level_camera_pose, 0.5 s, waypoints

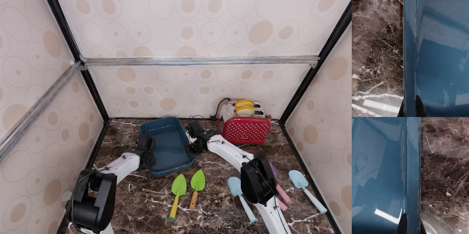R 61 803 517, -25 92 31, 95 16 28, 3. L -160 800 453, 1 91 42, 94 -15 30, 3. Camera 847, -2 72 70, 100 2 0
R515701379475592531595516528003 L460700363501591542594485530003

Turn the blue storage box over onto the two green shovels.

R528671370481591536598514516000 L471672360508590543596481522000
